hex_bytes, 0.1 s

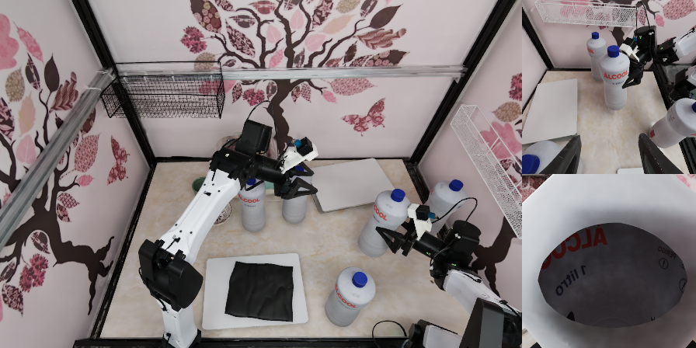R 352 721 436, -70 13 70, 71 9 70, 77. L 113 554 456, 91 42 2, 4 -2 -100, 54. Camera 918, -2 75 66, 100 2 0

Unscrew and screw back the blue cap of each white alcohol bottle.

8017BC87B8857FA8059DF8008008008008008006CE
